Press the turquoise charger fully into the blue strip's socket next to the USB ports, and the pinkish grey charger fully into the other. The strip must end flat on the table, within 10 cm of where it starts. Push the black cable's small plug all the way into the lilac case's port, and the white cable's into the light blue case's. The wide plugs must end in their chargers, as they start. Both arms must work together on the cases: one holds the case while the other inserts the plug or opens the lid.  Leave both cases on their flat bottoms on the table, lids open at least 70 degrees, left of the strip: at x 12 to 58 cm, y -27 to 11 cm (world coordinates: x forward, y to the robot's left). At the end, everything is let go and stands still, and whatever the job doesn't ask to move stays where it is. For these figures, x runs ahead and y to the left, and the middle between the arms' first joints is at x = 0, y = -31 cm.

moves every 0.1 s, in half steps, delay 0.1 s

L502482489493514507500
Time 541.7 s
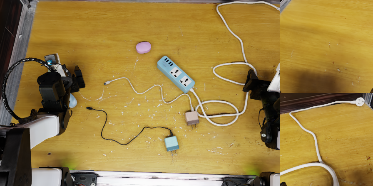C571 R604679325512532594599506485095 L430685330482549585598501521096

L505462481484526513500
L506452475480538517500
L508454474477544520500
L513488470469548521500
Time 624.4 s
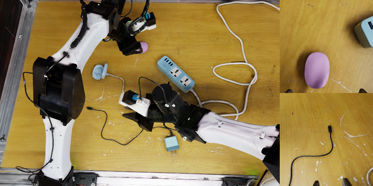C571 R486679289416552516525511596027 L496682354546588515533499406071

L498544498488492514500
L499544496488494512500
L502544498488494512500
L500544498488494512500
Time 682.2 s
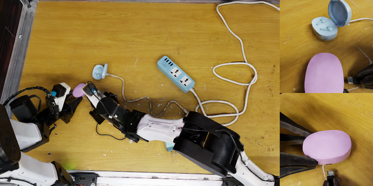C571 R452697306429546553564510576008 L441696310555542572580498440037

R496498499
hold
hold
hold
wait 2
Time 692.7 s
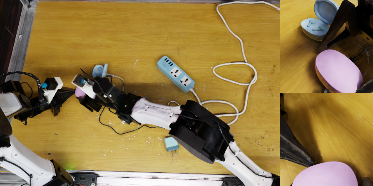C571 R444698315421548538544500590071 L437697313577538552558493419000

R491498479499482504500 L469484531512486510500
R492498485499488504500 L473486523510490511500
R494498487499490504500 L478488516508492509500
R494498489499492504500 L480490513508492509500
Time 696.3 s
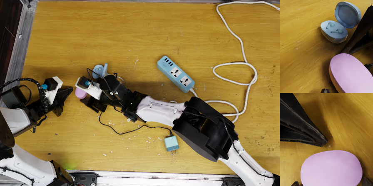C571 R447698312417547529534500594068 L435695315564538566572499431000

R498498498500500502494
R498498498500500502494
R498498500500500502494
R498498498500500502494
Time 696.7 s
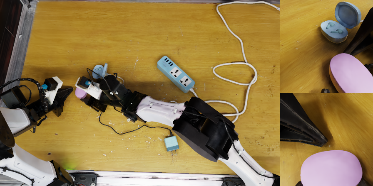C571 R447698312417547530534501594060 L435695315564538566572499431000

R498498500500500502494
R498498500500500502494
R498498500500500502494
R498498500500500502495
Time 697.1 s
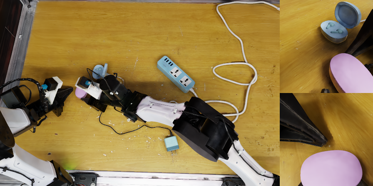C571 R447698312417547530534501594055 L435695315564538566572499431000

R498498500500500502507
L506502499500502502500
L514502498500504502500
L518504497
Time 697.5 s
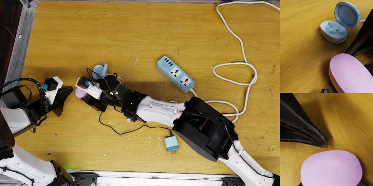C571 R447698312417547530534501594055 L436696315565538566572499430000

L519504495
L519506491
L520506489
L515500492
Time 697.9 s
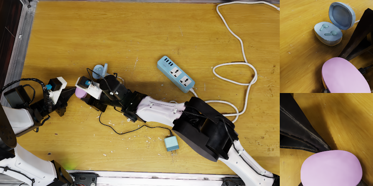C571 R447698312417547530534501594055 L438696315565539565571501429000

L515496492
L517490489497502494500
L518486487497502492500
L520486485495502493500
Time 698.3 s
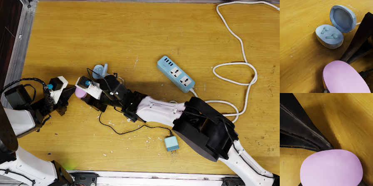C571 R447698312417547530534501594055 L439694316564539567571503430000

L520486483493500493500
L521488482493500493500
L523492480491500491500
L514496484489500492500
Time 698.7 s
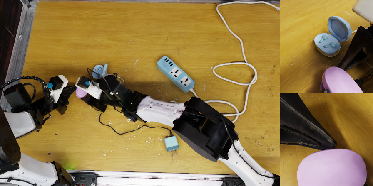C571 R447698312417547530534501594055 L441690316564537567571505430000

L506498485489500492500
L496498490491498493500
R502504500 L491494495493500495500
R502504500 L488490500
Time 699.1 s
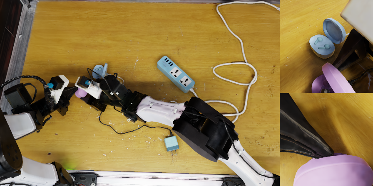C571 R446698312416546530534501594055 L442689314565538565571501429000

R502504500 L486488500
R502504498 L491492495
R502504498 L497496492
R502504498 L499496494
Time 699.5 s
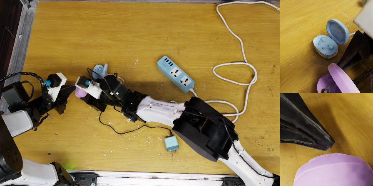C571 R446698312416546530534501594055 L441688315565540565571500430000

R502504498 L499496496
R502504500 L497494496
R502504500 L497494496
L498494498
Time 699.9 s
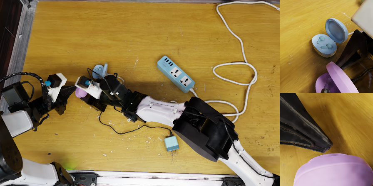C571 R446698312416546530534501594055 L441688314565540565571499429000

L500496500
hold
hold
hold
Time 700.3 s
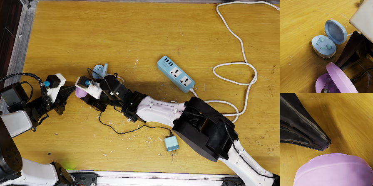C571 R446698312416546530534501594055 L441688314566538565570499429000

hold
R500502500500500498514
R500502500500500498511
R500502500500500498506
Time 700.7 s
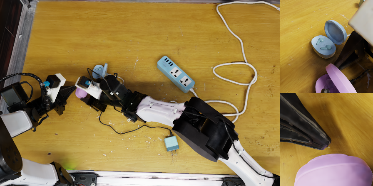C571 R447698312417546530534501594063 L441688314566538565570499429000

hold
hold
hold
R498486500500500500511
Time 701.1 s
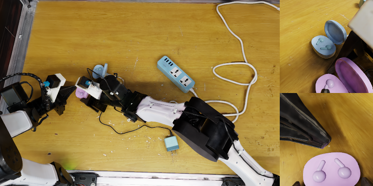C571 R447698312417547530534501594067 L441688314566538565570499429000

R498474500500500500511
R504444499500500500507
R510416496
R510410496
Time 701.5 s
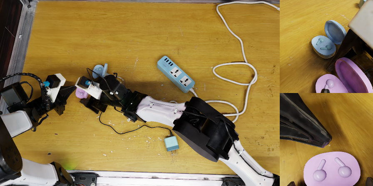C571 R447698312417548529534501594077 L441688314566538565570499429000

R524396496503502506500
R538400496
R550414494
R560420496 L505472495490494504500
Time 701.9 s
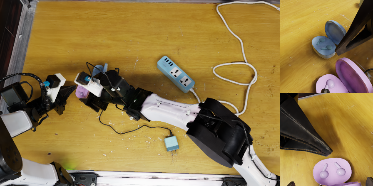C571 R451686311417548530534501594077 L441687314566538565570499429000

R570426493503502504500 L513444492481488505500
R575432488 L518422489473484508500
R579442485503504506500 L531440481467482507507
R580452483505504507500 L541480467454480503507
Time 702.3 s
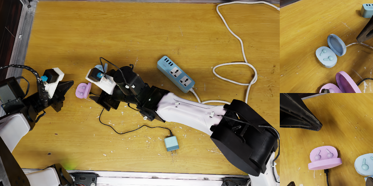C571 R462678310419549532537501593077 L442675315562541567573503431000

R584460482506506509500 L546510456445476501507
R555460491508504511500 L529520463453478499500
R554454495510506513500 L527518467460478502506
R558450495510506515500 L533518466462476506506
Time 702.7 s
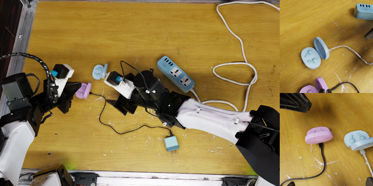C571 R475677306421551534541502591077 L449672310557553562576493436005

R577454490510508513500 L547516464463476508500
R556452497510506513500 L530512471471478509500
R554452497510506515500 L522518472467474509507
R560456494510506513500 L526522470465472510507
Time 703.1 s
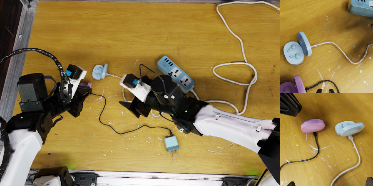C571 R487675305422549538544501590077 L457672306553562558580487441010

R579464487508508511500 L541514465465474512500
R556462493508506511500 L524506476475476510500
R554458493510504513500 L517504479475472510506
R559464491508504513500 L521506476471470511506
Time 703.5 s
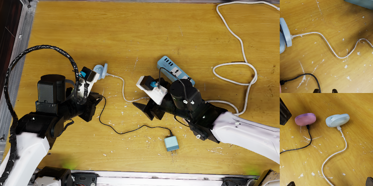C571 R498673303423547543549501587077 L465674301547572551583482447016

R579470485508506511500 L537506468470472513500
R555468489508504509500 L523504476477476510500
R553464490510504511500 L517510477476472512507
R559470487508502509500 L518514475472470515507
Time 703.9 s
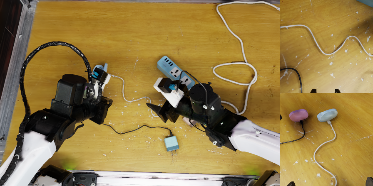C571 R509671302424545547553501585077 L473673297542579545587479455022

R580478481505504507500 L536510470470472515500
R557478487507502507500 L523506478478476512500
R556480481505502505495 L517508477478472514506
R561490478503502504495 L520510473476472516506
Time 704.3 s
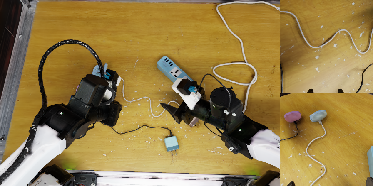C571 R520667300425541552557500582077 L480674293537586536590477463028

R581492477503504504500 L535508468472474517500
R558492481 L523506476480478513500
R555494477500500502500 L516506475478474514507
R561500474498498500500 L522508470476474516507
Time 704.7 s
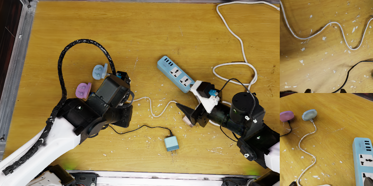C571 R532665299427538557562499579073 L487674289531591528593477472034

R580500471498502500500 L535506464473474519500
R556500473 L522508472480480515500
R552506469498496500500 L516508471480478515506
R558512469496496501500 L519508467477476518506
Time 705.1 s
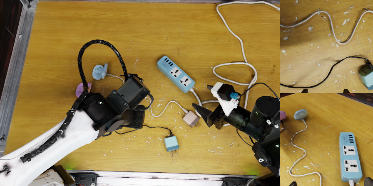C571 R544663298430536562566498575073 L495674285526595518596477482040

R576512468496500503500 L535506464473476519500
R550506468 L523508468480482515500
R543506465496492503500 L519508465478480516507
R549510464494492503500 L520508460475480518507
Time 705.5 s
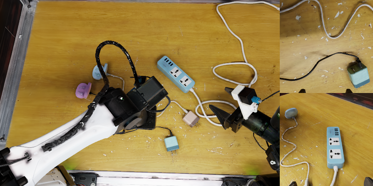C571 R556662296434535566570498571073 L502674281521597510598480492045

R569508465494498503500 L538506458471480519500
R543504467496492503500 L522508462476484516500
R535500464499488504500 L518510459475484518506
R541490465501488506500 L519508454473482519506
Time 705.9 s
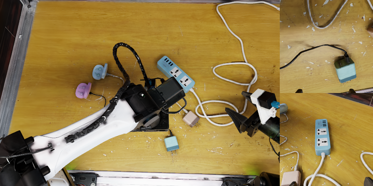C571 R569663294438536570574499567073 L510674278518598500598482500051

R564482470503494506500 L535508452471482521500
R538482474503490506500 L522508458477486518500
R500488474503482506500 L523514452471482521507
R474490476505480505500 L524516450467480521507
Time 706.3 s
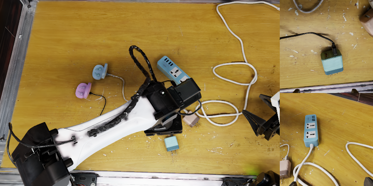C571 R581663292441537572578500563073 L518674274516598490599485508057

R477488483505486505500 L527518453469482521500
R484486488505490505500 L515532455475486520500
R487486492505492505500 L498536462479488520500
R489488494503494506500 L493538469485490519500
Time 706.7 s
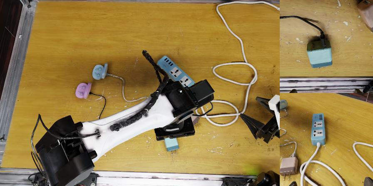C571 R579663290437536569574501567073 L525677269513597478598490516061

R493490497 L494538475486492516500
R498492500 L494534477490494514500
R500496502 L495530481492496513500
L495530481494496513500
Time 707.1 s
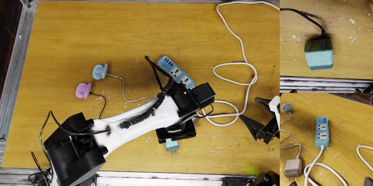C571 R578662289435534568572501569073 L526681268512596473598493520061

L493532479492496515500
L493530481494496513500
L491528481494498513500
L487522484496498513500
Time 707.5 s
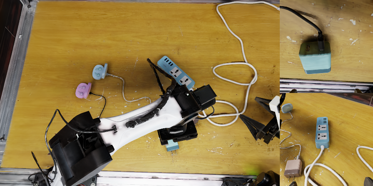C571 R578661289435534568572501569073 L527683267512595471597494522061

L485520484496498513500
L483518482496500515500
L481518483496500515500
L481518483496500515500
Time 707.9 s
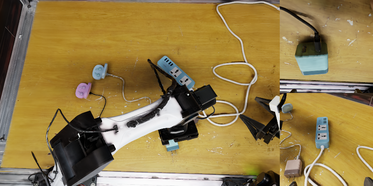C571 R578661289435534568572501569073 L528684267513595471597494522061

L481516483496500515500
L480514487496500515500
L482510491498500512500
L485504496499498508500
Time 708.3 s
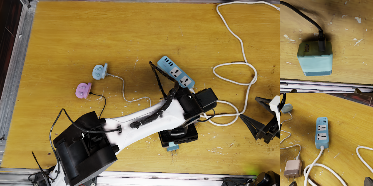C571 R578661289435534568573501569073 L527686265509595469598498522061

L492500499
L494500501
hold
hold
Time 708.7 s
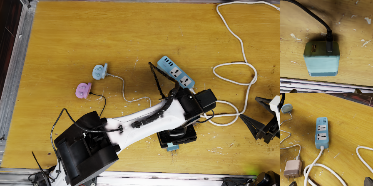C571 R578661289435534568573501569073 L526686264507595469597501523061

hold
hold
hold
L498514502
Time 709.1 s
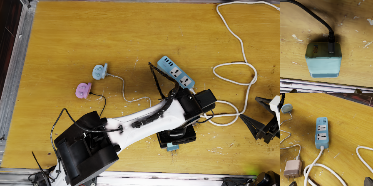C571 R578661289435534568573501569073 L526686264506595469597501523061

L498528502502498498500
L498536502
L505526505503496495500
L512520510503498493495
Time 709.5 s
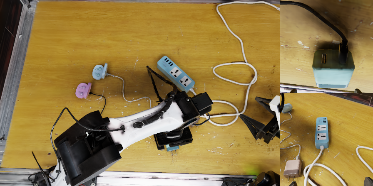C571 R578661289435534568573501569073 L523690263504595468597503523062

L514518510503498493495
L512522510503498493500
L509520507
L507520507
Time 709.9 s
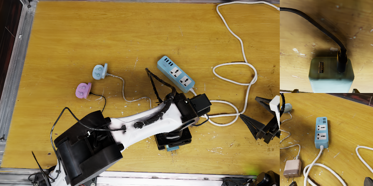C571 R578661289435534568573501569073 L524693263506595469597501523057

L509520507
L507524507
L507524507
L507520507
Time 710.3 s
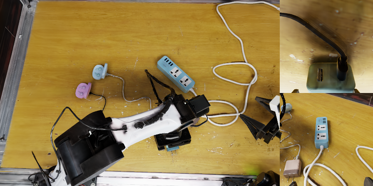C571 R578661289435534568573501569073 L524695264507595469597500523057

L507514505
L505510505
L505510505
L503510506
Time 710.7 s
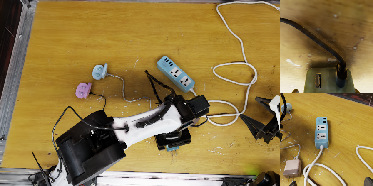C571 R578661289435534568573501569073 L524696264507595470597500523057

L503508504
L502506502
hold
hold
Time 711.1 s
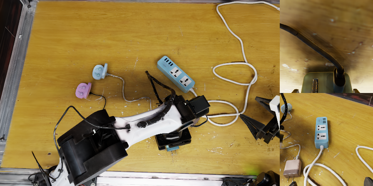C571 R578661289435534568573501569073 L525697264508595470597500523057

hold
hold
L500500500498500500491
L500500500498500502491
L500498500500500502482
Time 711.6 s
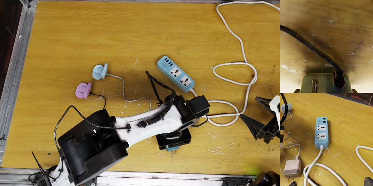C571 R578661289435534568573501569073 L525697264507595470597500523051

L500496502500500500482
L500492502500500500482
L502492502500500500482
L502494502500500500491
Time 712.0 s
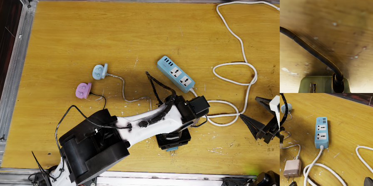C571 R578661289435534568573501569073 L525698264507595469597501523041

L502494502502500498491
L503474504513506494491
L501450504525512492490
L500438514537520488490
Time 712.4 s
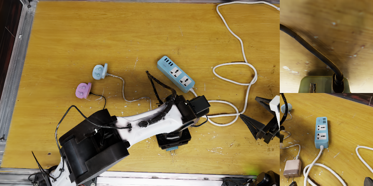C571 R578661289435534568573501569073 L525697265506595471597501523041

L499430520544524483490
L495440529546528485490
L494456539550530484490
L497462547552530484490
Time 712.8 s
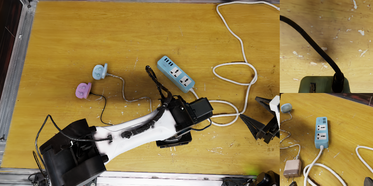C571 R578661289435534568573501569073 L524688267510599488599491514041

L502462548554532483490
L506456552556532481490
L510452553557534479490
L511454557557534479490
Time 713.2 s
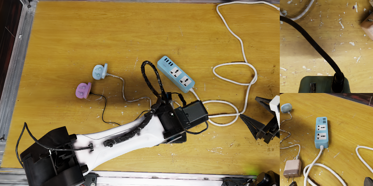C571 R578661289435534568573501569073 L521684273514599508599486499041

L514456561559534476490
L517462566559532476490
L516466572561532476490
L519468578561532474490
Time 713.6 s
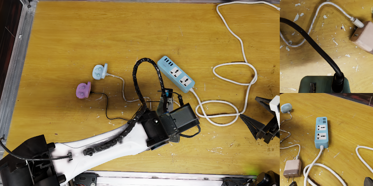C571 R578661289435534568573501569073 L519682279523594527596482480040

L518466586563530474490
L522462590564530472490
L527458591566532469490
L528452589566532469490
